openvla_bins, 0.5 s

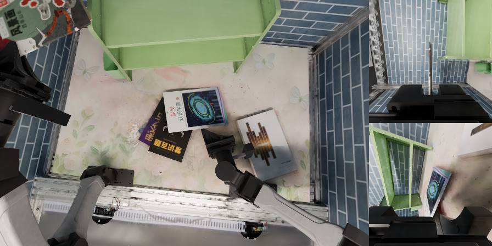R 76 47 664, -22 -83 51, 21 47 86, 59. L -348 -152 347, 27 -94 23, 3 24 97, 6. Camera 756, 0 -15 -99

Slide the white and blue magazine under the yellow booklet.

128 128 127 128 127 129 201 124 127 130 127 131 127 0
